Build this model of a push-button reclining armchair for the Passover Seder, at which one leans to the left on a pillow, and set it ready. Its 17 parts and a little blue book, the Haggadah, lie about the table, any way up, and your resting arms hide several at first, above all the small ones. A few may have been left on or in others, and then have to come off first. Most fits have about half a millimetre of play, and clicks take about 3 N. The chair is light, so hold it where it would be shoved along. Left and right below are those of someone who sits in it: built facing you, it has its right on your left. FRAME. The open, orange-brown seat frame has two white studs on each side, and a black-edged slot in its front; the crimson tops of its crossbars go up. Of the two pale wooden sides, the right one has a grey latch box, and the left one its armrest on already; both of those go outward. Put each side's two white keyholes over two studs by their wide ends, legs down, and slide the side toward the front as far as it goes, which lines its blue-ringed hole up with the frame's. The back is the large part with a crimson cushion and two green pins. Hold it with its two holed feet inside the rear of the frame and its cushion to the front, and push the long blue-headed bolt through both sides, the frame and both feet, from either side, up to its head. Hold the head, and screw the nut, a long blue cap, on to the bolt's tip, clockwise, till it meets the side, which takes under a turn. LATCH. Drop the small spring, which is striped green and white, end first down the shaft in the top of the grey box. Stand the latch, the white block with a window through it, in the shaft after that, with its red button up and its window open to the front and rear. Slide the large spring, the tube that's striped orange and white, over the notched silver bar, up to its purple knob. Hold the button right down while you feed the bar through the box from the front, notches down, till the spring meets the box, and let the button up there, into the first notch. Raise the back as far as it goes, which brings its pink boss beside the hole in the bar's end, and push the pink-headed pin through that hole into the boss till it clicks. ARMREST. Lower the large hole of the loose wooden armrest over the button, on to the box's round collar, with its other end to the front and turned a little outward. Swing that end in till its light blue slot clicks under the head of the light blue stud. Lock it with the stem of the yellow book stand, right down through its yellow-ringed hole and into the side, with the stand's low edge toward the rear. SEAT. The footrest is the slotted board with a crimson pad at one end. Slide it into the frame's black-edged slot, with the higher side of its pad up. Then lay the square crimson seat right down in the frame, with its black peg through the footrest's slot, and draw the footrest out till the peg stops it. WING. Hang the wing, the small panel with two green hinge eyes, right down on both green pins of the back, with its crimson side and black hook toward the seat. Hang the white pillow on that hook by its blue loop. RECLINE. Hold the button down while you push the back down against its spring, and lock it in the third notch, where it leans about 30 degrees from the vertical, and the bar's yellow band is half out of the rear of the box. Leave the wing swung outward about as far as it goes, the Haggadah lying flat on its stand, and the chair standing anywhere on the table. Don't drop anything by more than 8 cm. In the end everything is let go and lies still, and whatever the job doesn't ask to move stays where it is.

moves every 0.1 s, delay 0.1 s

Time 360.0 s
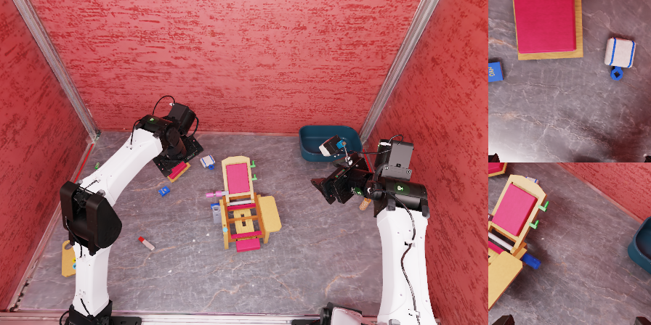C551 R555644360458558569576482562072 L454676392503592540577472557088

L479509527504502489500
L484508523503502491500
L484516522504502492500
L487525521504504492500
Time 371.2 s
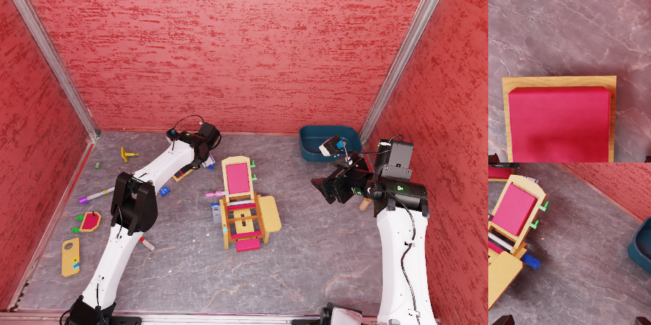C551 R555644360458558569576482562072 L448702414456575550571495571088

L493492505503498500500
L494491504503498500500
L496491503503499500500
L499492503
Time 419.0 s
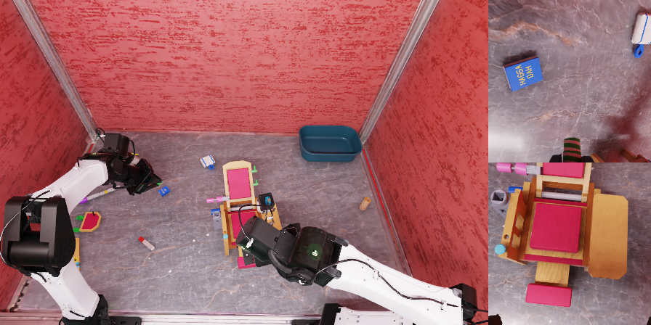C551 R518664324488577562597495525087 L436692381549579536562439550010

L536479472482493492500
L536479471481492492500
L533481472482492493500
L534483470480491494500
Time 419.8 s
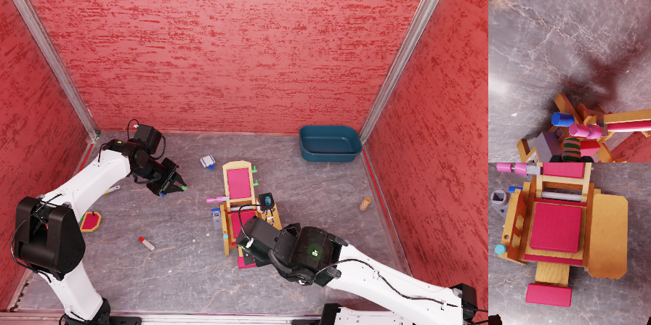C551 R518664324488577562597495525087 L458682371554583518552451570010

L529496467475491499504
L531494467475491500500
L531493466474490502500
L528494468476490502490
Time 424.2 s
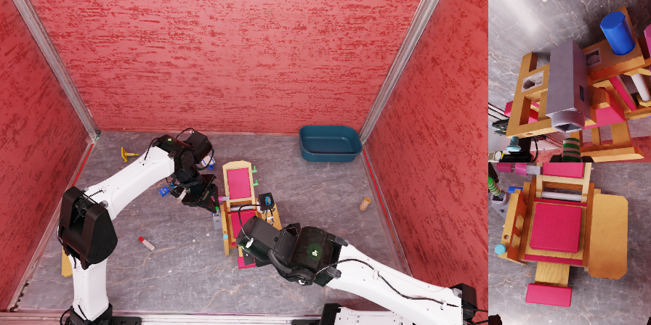C551 R518664324488577562597495525087 L484681351548586484536497593010

L499508499
L499509498
L499508498499500500490
L499508499
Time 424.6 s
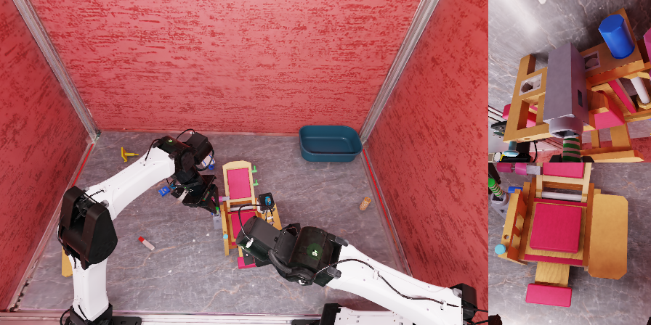C551 R518664324488577562597495525087 L484682352548586484536497593010

L499507499499500500504
L499507498
L499509498
L499509498
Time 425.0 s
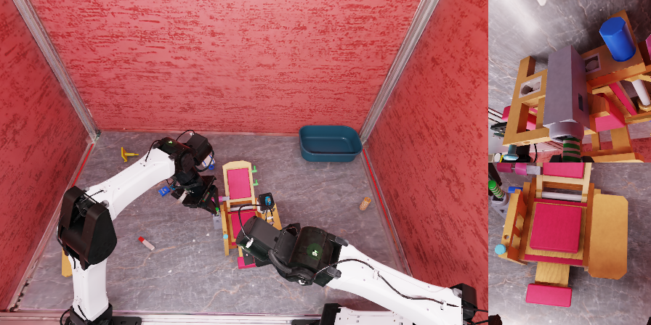C551 R518664324488577562597495525087 L484683351548586485536496593010

L499509498
L499509498498500501490
L499509497498500501504
L499509498
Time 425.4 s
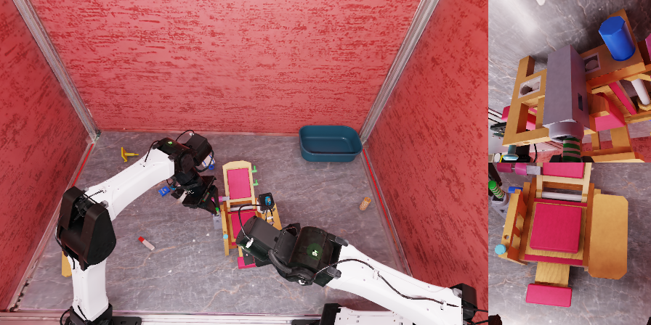C551 R518664324488577562597495525087 L484683351548586485536496593010

L499509498
L499507499498500502490
L499507499
L499507499499500501504
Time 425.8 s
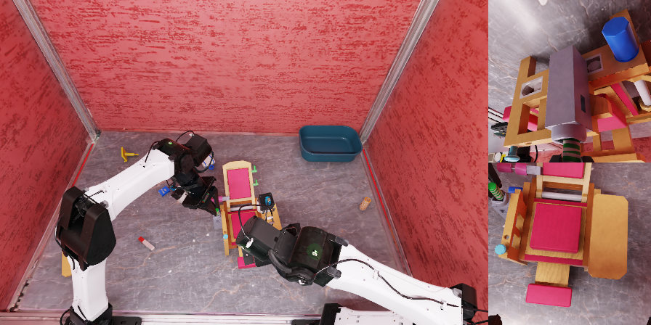C551 R518664324488577562597495525087 L484683351549586484536496593010

L499507500
L499506500
L500501501500500500490
L501499501500500500504
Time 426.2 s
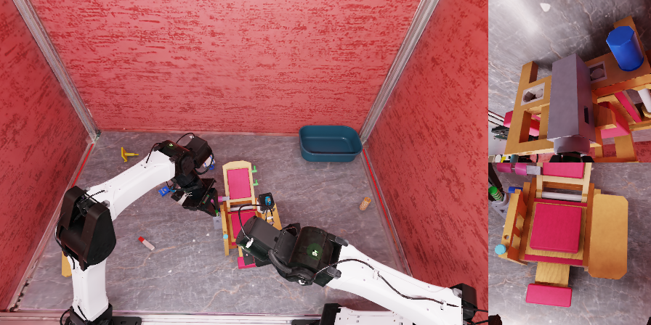C551 R518664324488577562597495525087 L484685351548586484536497593010

L501499501
L501499501
L501498501500500500490
L501497501
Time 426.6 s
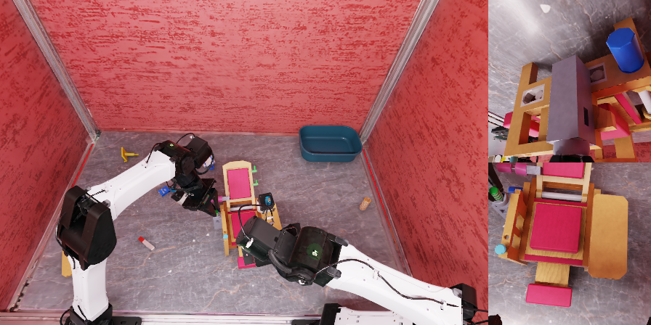C551 R518664324488577562597495525087 L484685351548586484536498593010

L501497501500500500504
L501498501
L501498501
hold
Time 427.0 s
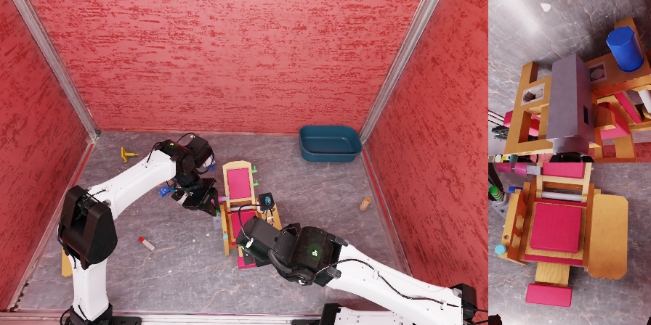C551 R518664324488577562597495525087 L484685351547587483536498593010

L500499501501500499490
hold
L500500500500500500504
hold
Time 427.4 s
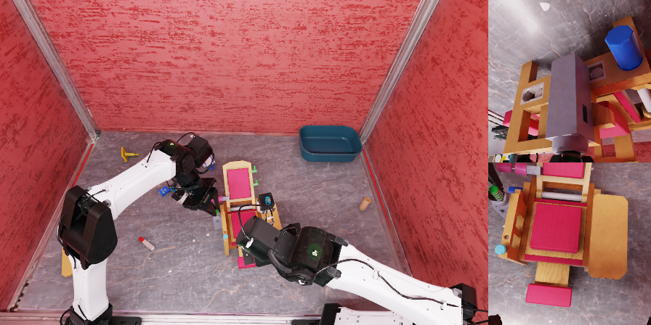C551 R518664324488577562597495525087 L484685351547586483536498593010

L500500500500500500518
L500500500500500500518
L500500500500500500512
hold
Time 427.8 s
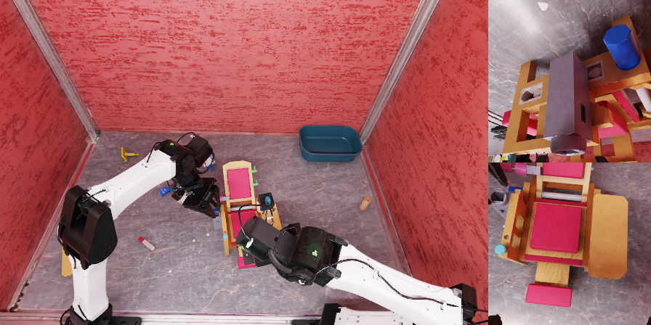C551 R518664324488577562597495525087 L484685351548586484536497593027

hold
hold
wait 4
L495494501
L491488503
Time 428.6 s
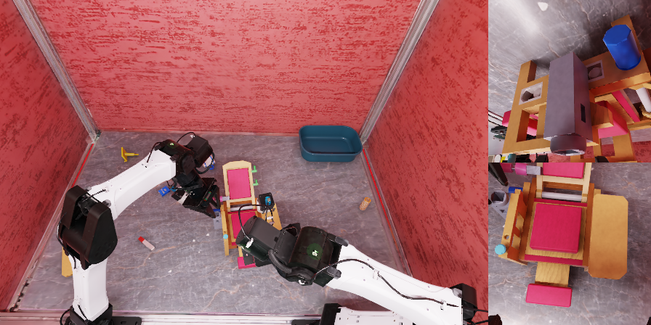C551 R518664324488577562597495525087 L484685351548586484536497593027

L485479505
L478475506501500501500
L466488501502501503500
L458502494502503505500
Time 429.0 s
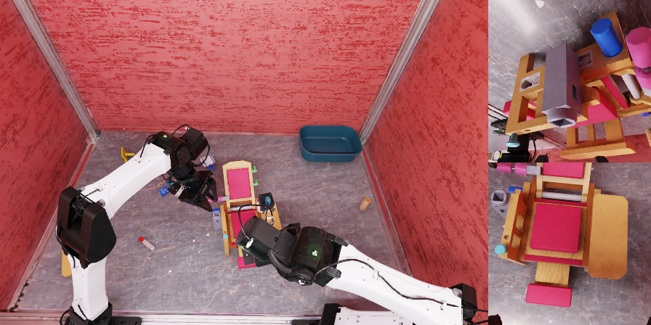C551 R518664324488577562597495525087 L481679354548586486536496593027

L461507490503504505500
L460506490505504505500
L459505492507505505500
L456508493508506505500
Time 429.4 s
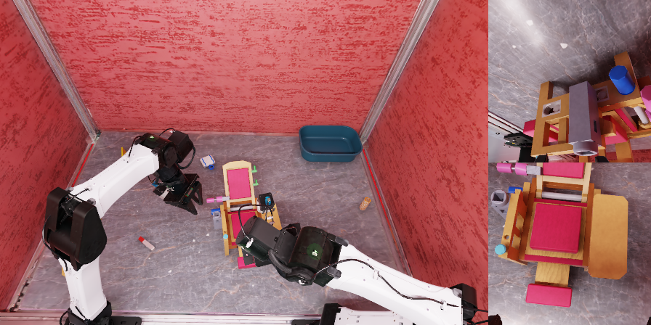C551 R518664324488577562597495525087 L471682352544589485537498593027

L454510495508506505509
L454512496508507505509
L455512496508507505505
L456512494508508505500
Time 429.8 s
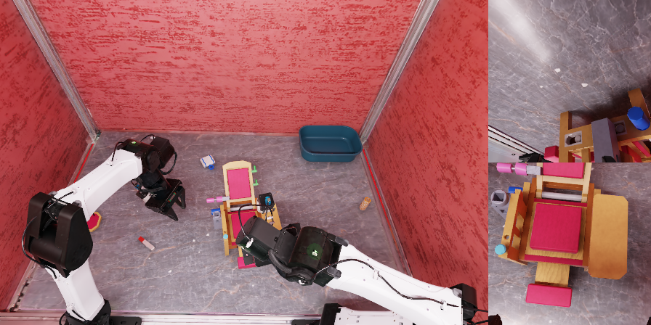C551 R518664324488577562597495525087 L455687351538592487540497592035

L456512492507508506500
L456512491507508506500
L456512490506509506500
L455513490505509506500
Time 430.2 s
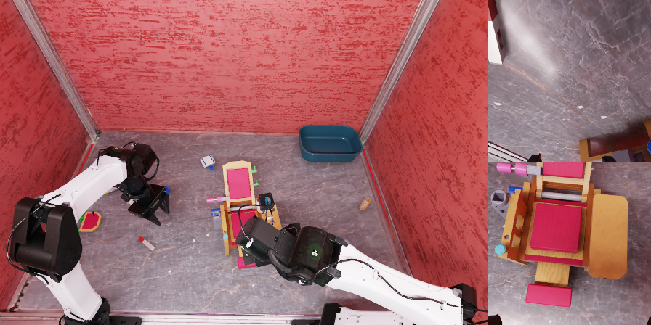C551 R518664324488577562597495525087 L442692349533594488544496590036

L458511491505509506500
L460511491504509505500
L464509492504509505500
L469508492503508504500
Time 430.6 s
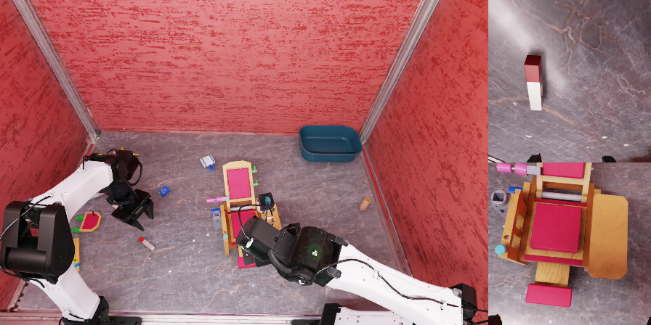C551 R518664324488577562597495525087 L430697347528595488549497587036

L478505494503507503500
L483506494503506503500
L486507494502505502500
L487508494502504502500
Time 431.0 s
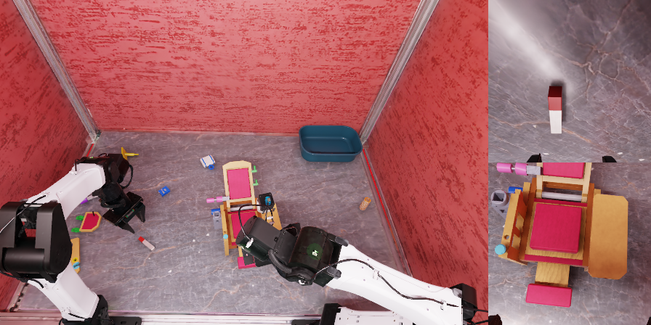C551 R518664324488577562597495525087 L423700346526596487553497585036

L488506495502503502500
L491504496502503502500
L495504496502502502500
L497506496
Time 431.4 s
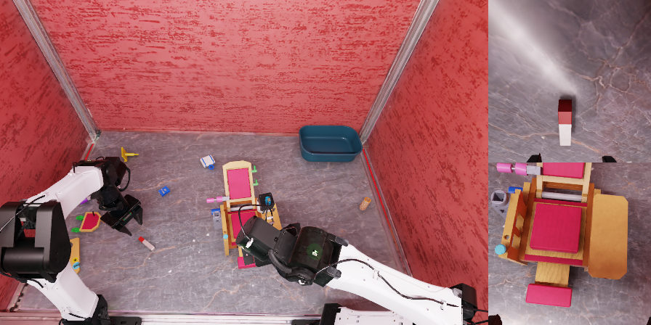C551 R518664324488577562597495525087 L421702345525596487554497584036

L499507496
L500507497
L500504498
L499502497
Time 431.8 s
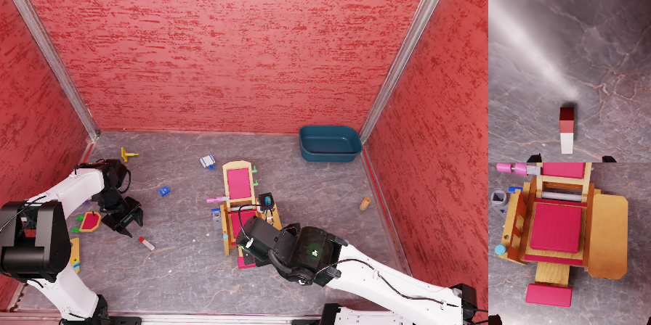C551 R518664324488577562597495525087 L421704345524596487555497584036

L499501497
L499500496
L499500496
L499500496
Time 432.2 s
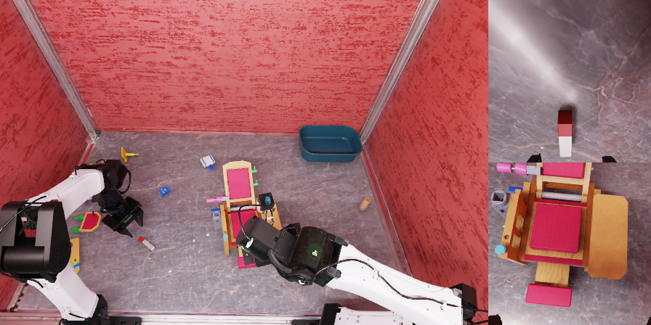C551 R518663324488577562597495525087 L421705345524596488555497584036

L499499497
L499498499
L499498500
hold
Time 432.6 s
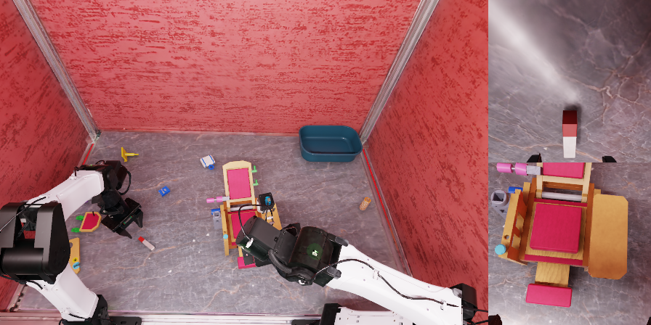C551 R518663324488577562597495525087 L421705344523597488555497584036

hold
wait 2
L503508498
L505515497499501499500
L505515497
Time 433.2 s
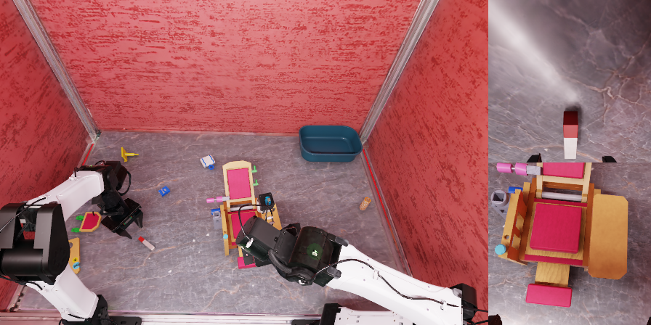C551 R518663324488577562597495525087 L421705344523597488555497583036

L505514501
L504515502
L505516501
L504516500
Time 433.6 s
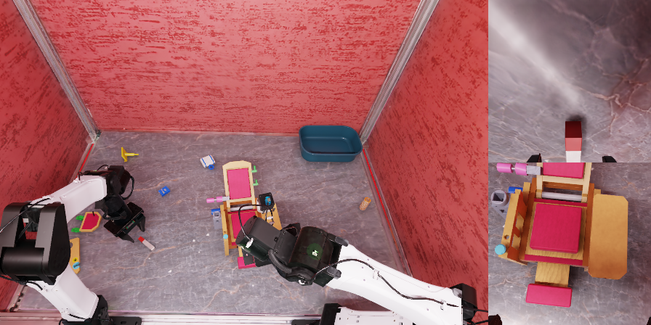C551 R518663324488577562597495525087 L422709342523597488557496582036

L504514501
L504514501
L504514500
L504515499
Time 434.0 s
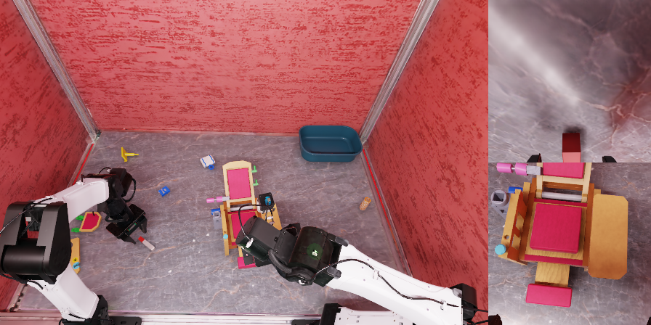C551 R518663324488577562597495525087 L422712342523597489557496582036

L503513499498498499500
L503510499
L503507500
L502506500
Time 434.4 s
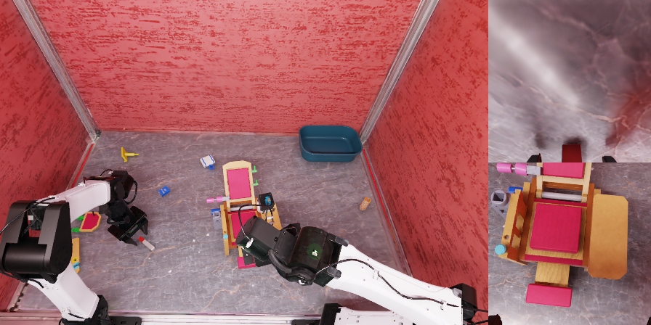C551 R518663324488577562597495525087 L423714342523597490557495582036

L502505499497499499500
L502505499497499499500
L502505499
L501502500
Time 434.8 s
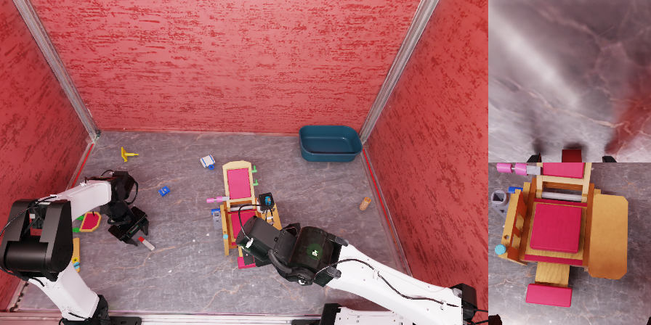C551 R518663324488577562597495525087 L423715342523597488556497583036

hold
hold
hold
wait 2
L501499501500500500470
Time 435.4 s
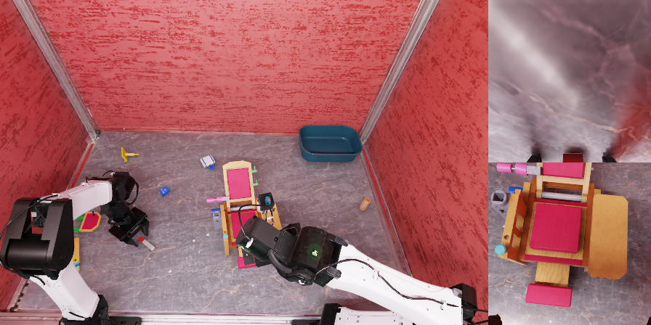C551 R518663324488577562597495525087 L423716342523597488556497583036

L500499501500500500470
L500499500500500500486
L500500500500500500495
L500500499500500500495
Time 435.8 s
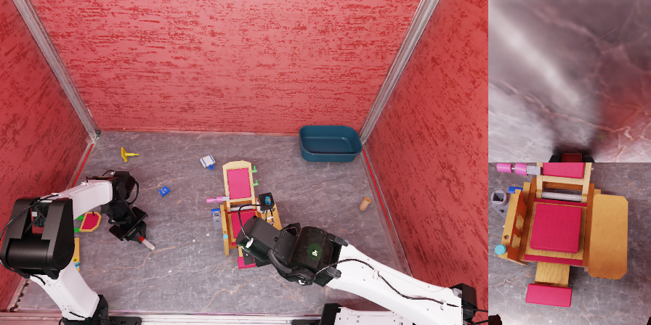C551 R518663324488577562597495525087 L423715342523597488556497583011

L500500499500500500495
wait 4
L500492499
L500484499
L502476500502502499490
L505469502505504498490
L511470503510509495490
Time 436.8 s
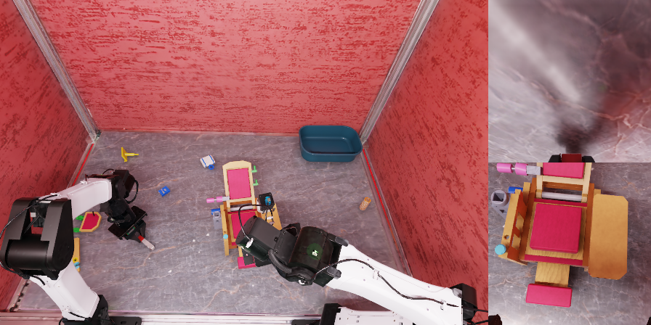C551 R518663324488577562597495525087 L423713342523596487556498583011

L516474503514513493490
L520478504516517492490
L523481504518519492490
L524484506519520491490
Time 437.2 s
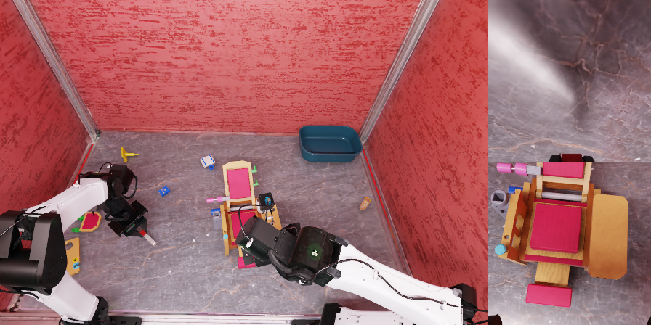C551 R518663324488577562597495525087 L428705343528596496564485575011

L524484508521521491490
L523483510522521491490
L524482511523521491490
L524482511523521492490
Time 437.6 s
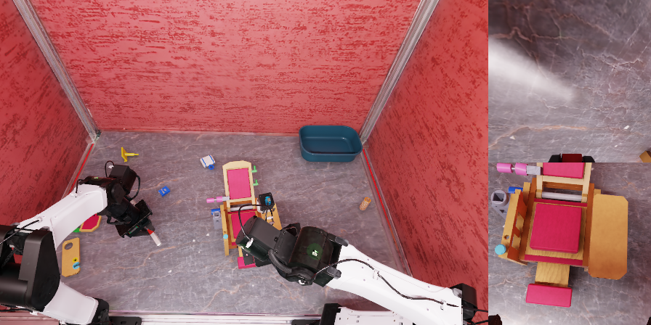C551 R518663324488577562597495525087 L435701343537593504575468558011

L524481511524522492490
L524481511524522492490
L524480511525522492490
L525480512525522492490
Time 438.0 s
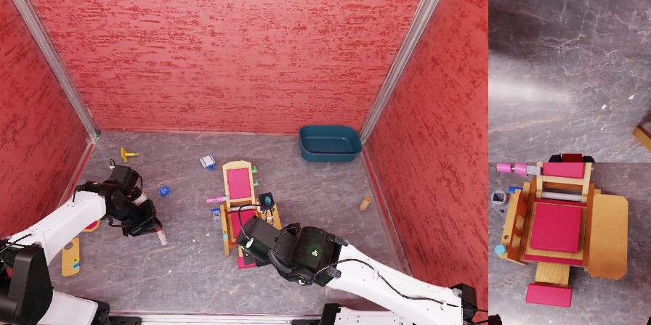C551 R518663324488577562597495525087 L441697344546588512581453536011

L525479512526522492490
L526478513527521492490
L525478512527521492490
L526476513528521493490
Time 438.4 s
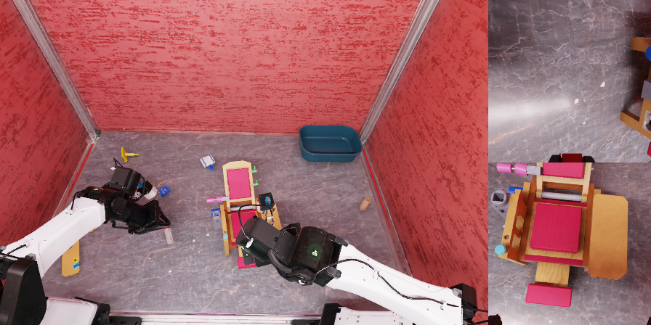C551 R518663324488577562597495525087 L447693344554583517582444514011

L525476513529521493490
L526475513529521493490
L525474513530521492490
L526473513530521492490
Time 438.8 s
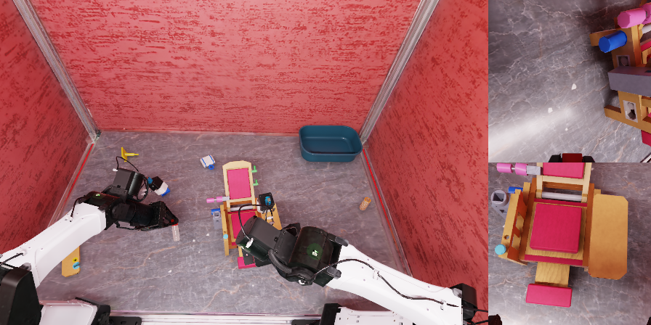C551 R518663324488577562597495525087 L454689345564574522577438485011

L526472512531521492490
L526471512531521493490
L526470512532521492490
L526470511532521492490
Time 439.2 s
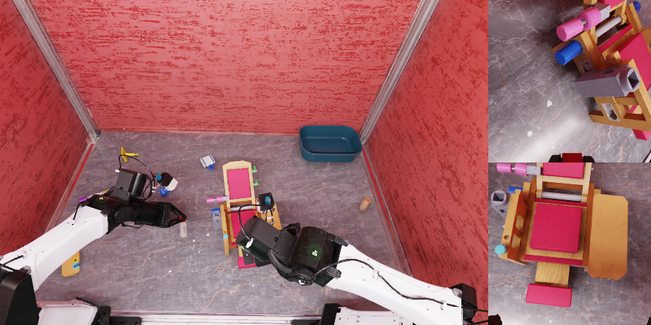C551 R518663324488577562597495525087 L461685347572565523568439459011

L526470510532520492490
L526470510533520492490
L526470510533520492490
L526471509533520492490
